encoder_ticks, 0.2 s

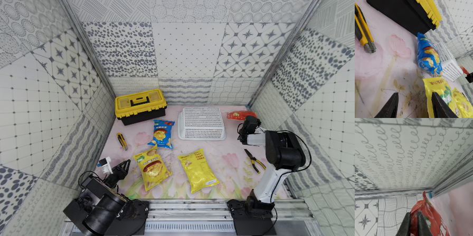R joints -9 114 54 47 43 97, 476 -481 127, 61 -77 -18, -15 11 -98, 8. L joints 60 72 5 7 75 11, 216 352 74, 90 -38 -22, -11 -68 73, 49. Camera -41 61 799, 63 0 -78, 0 -100 0
1951,3348,2663,2588,2542,3149,8,2728,2870,2104,2127,2907,2177,49

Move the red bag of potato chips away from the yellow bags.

1952,3333,2670,2592,2548,3148,6,2728,2870,2104,2127,2907,2177,49
